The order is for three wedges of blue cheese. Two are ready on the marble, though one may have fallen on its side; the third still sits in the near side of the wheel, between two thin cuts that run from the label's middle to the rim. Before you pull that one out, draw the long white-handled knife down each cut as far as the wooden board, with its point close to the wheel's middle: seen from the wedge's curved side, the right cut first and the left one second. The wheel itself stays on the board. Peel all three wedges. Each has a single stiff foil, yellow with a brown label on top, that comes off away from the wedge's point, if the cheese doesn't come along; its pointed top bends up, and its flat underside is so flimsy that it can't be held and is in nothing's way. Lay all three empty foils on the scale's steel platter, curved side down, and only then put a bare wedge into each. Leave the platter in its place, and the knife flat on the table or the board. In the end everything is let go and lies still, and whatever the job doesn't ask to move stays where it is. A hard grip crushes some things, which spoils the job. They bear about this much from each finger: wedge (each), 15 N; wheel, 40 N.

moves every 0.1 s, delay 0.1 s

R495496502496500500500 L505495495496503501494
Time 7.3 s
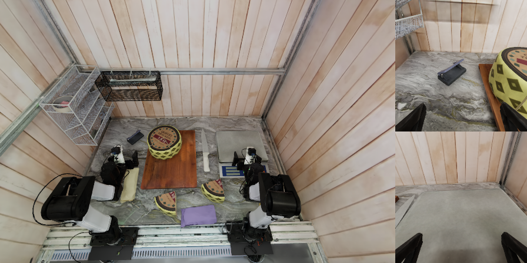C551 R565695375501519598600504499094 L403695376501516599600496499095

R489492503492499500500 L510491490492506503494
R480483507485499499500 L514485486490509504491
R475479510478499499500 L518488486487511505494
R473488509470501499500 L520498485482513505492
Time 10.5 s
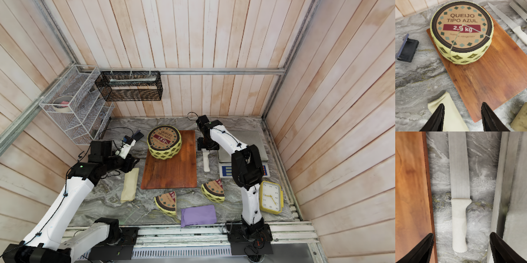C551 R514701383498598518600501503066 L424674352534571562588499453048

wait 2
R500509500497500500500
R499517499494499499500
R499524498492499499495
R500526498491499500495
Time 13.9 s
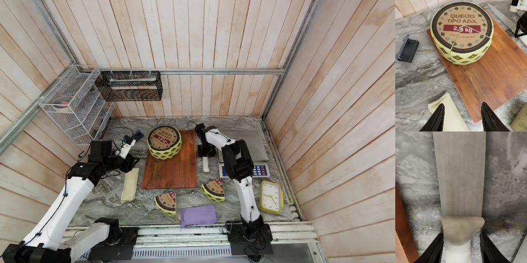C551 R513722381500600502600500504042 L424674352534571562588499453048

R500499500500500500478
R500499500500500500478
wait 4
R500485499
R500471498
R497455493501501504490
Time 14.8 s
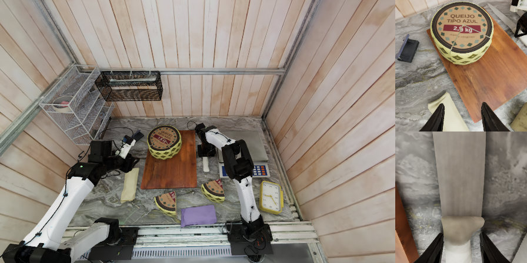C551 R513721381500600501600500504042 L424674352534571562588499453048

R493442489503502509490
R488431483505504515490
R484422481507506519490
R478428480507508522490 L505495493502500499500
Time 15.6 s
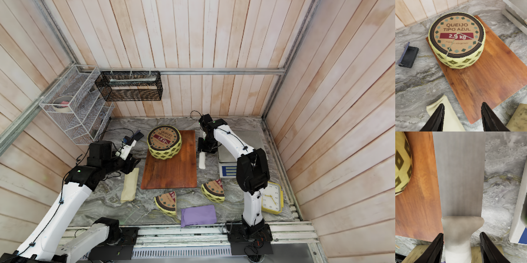C551 R506694371473596506596527495042 L428668349536566566587502451048

R439464493511510537490 L512498476500497497500
R437461497513511540490 L511501476499496497500
R436457500514511541490 L511501476499496497500
R435453502515512542490 L510501477500496497504
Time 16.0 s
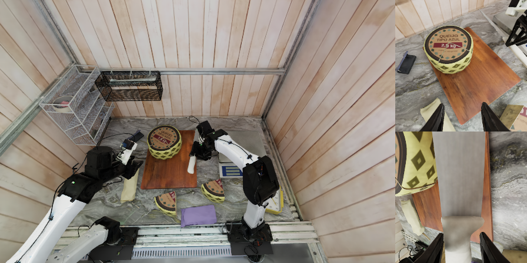C551 R493693364450586512584552486042 L435662342540559570586502449048

R435449504516512543490 L508500479500495497500
R435445504517512544490 L502506486498494499500
R436441504517512545490 L497510494497494500500
R437436505518513546490 L493512499496494501500
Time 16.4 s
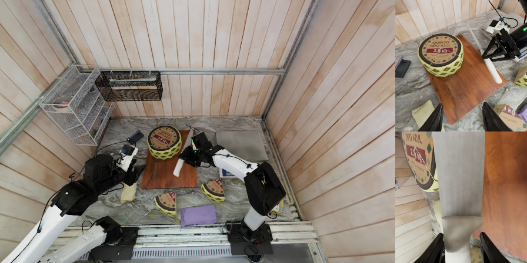C551 R477692360429567523564574480042 L439658336543553573586501448051

R440431505519514547490 L494513499496496502500
R443429505519514547490 L496513499496497502500
R445432505518515547490 L497513499496498502500
R456439505516514542490 L498512499496498501500
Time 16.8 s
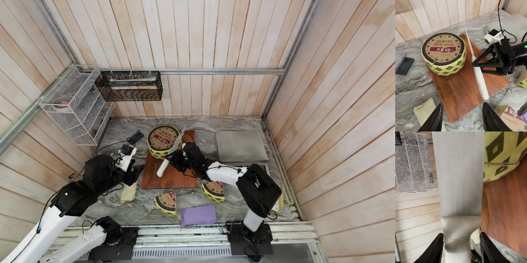C551 R458686357415539536535592483042 L438658336541554574587501451051

R467442504514513537490 L499509499497499501500
R484444506512510530490 L500505499
R495447507511508523490
R500453506509505518490
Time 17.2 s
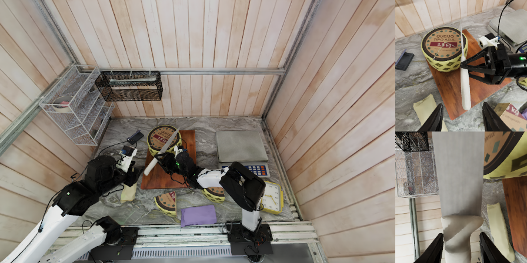C551 R447682357412517545512598486042 L437661336539557573588500453051

R501461503508503514490
R501466501507502512490
R500468500507502511490
R501471500507502510490
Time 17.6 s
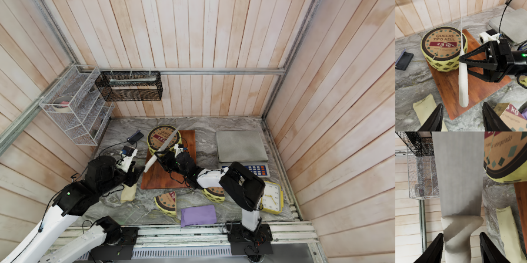C551 R447678358413511548506599488042 L437661336539557573588500453051

R500475499506501508490
R500480498505500506490
R500485497503499504490
R500490497502499503490
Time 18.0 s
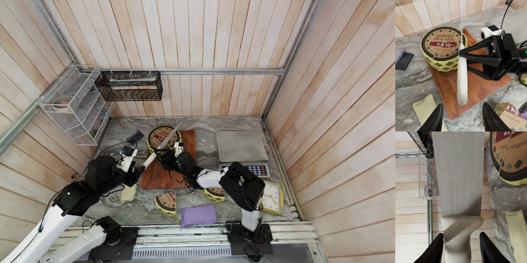C551 R447673359413504550500600492042 L437661336539557573588500453051

R500493498
R500495498
R500497499
R500498499
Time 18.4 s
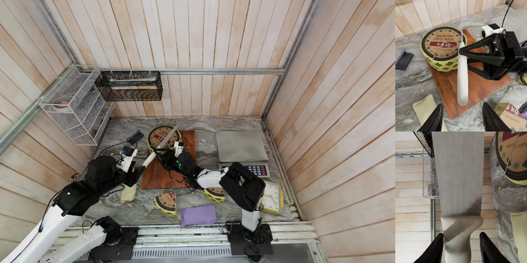C551 R447671359413501550498600494042 L437661336539557573588500453051

hold
hold
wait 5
L503504507
L506509513
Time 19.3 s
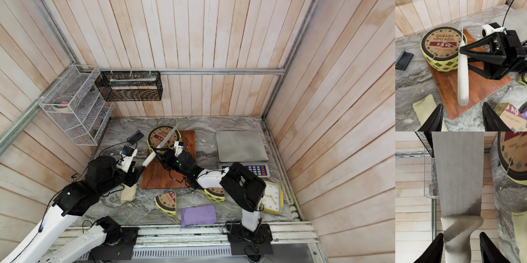C551 R447671359413501550497600494042 L438661336539557572588500453051

L509513519500500500495
L511513521501500499495
L511508521503500498493
L509504520504500498500
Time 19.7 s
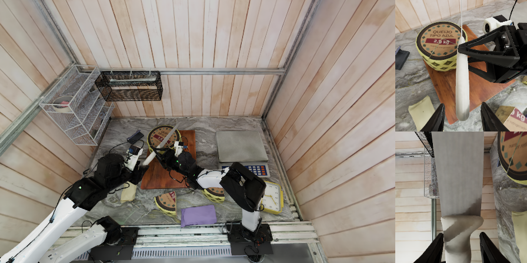C551 R447671359413501550497600494042 L440667340538560571588500453046

L508500518504500498500
L505497513504500498500
L503498511503500498500
L502497510503500498500
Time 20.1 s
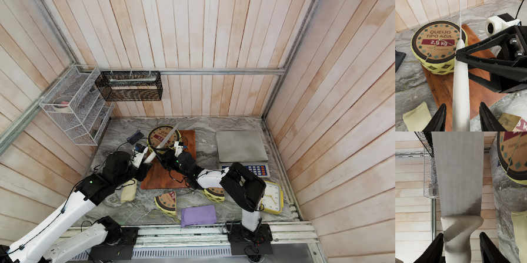C551 R447671359413501550498600494042 L443671344538560571588500453043

L503499511
L504502510
L504502509
L503501508
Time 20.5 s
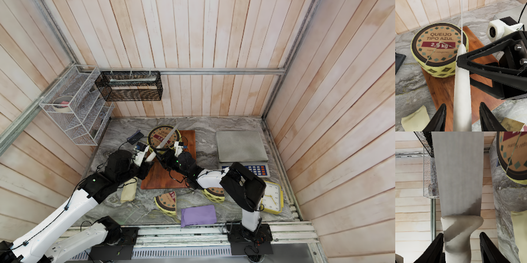C551 R447671359413501550498600494042 L444672347538559571588500453043

L502499507502501499460
L501498505502501499460
L500497504502501499478
L501497503502501499485
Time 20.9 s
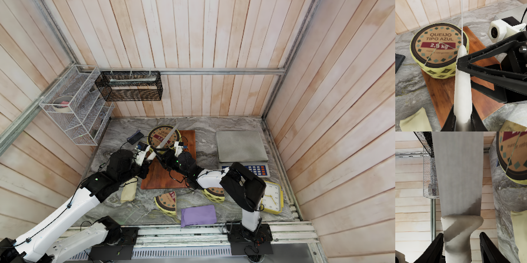C551 R447671359413501550498600494042 L444672348537559572589500453016

L501497503502501499485
L501497503502501499485
L501497503
L500497502
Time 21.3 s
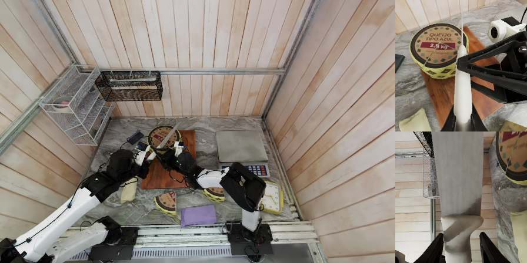C551 R447671359413501550498600494042 L444673348538559572588500453016

L500497502
L500497502
L500497501
L500497501
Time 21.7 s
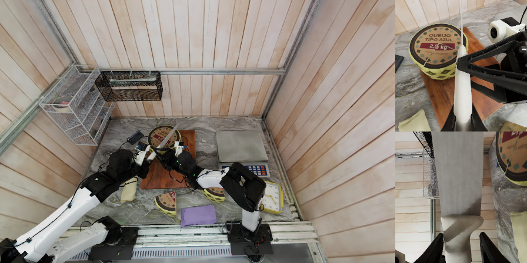C551 R447671359414501550498600494042 L444673348539558571588500452016

L500497501
L500497501
L500497501
L500497501
L500497501
L500497501
L500497501
L500498501
L500498501
L500498501
L500498501
L500498500
L500498500
R499500499500500500521 L501498500
R499500499500500500521
R500501499500500499517
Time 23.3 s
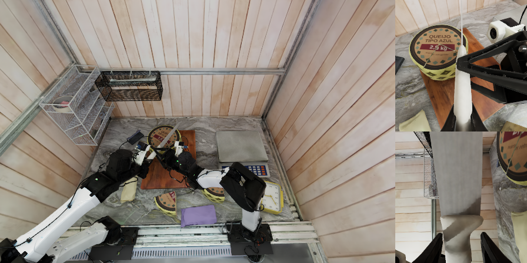C551 R447671358413501549497600494053 L444672348539557572588500452016

R502502503
R503503505500503498500
R503503505500503498500
R503504505500502498500
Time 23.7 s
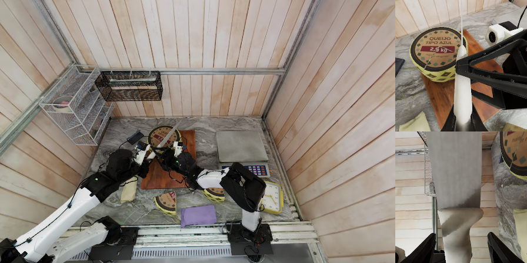C551 R446670357412500548497600494061 L445672349539557572588500452016

R502504504
R518504493
R533503482 L499501499
R542504477502498495500
R541502480505496493500
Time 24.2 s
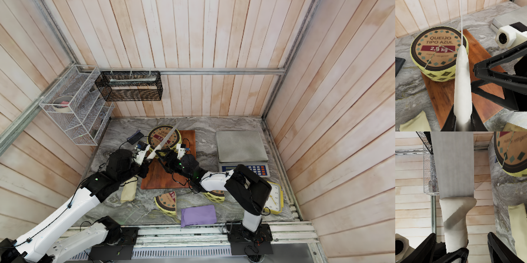C551 R452671354412502548499600493061 L444672349539557572588501452016

R532505486508490486500
R524514486509484479500
R518521486510479473500
R516527483510476469500
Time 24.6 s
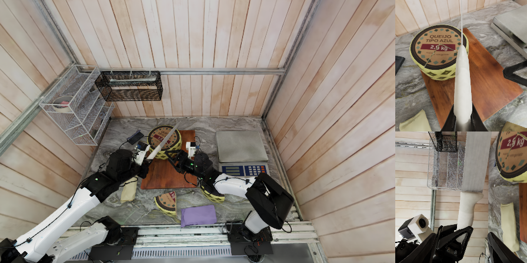C551 R464667351410506544508600504061 L444672348539558572588500453016

R514525482511474468495
R515522480511473468495
R517523480511473469495
R519525479510473468500
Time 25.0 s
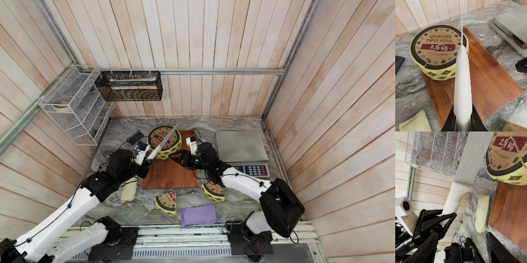C551 R469668350408527527533592521056 L444672348539558572588500453016

R521527478510474468500
R523527478509474468500
R525528478509474468500
R526530479508475467500
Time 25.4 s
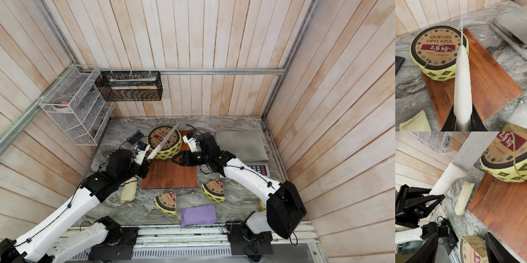C551 R474668347414549514550575544055 L444672348539558572588500453016

R527533480507475467495
R529533482507476466495
R530531483507477466495
R531528483508477466500
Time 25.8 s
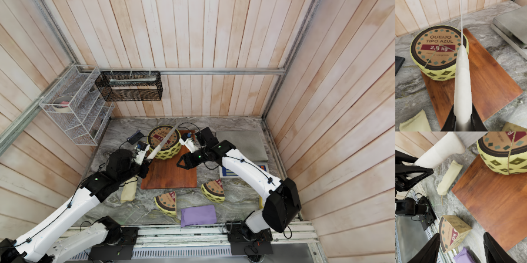C551 R480671344428570505556552565050 L444672348539558572588500453016

R531527482508477466500
R530526482508477466500
R530526484508478465500
R531525486507479465500
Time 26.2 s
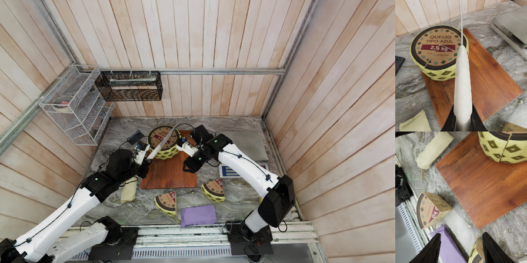C551 R487673341450587503551526582049 L444672348539558572588500453016

R530527487504481465495
R530530487501484466495
R527536486496488465500
R525539485493492465500
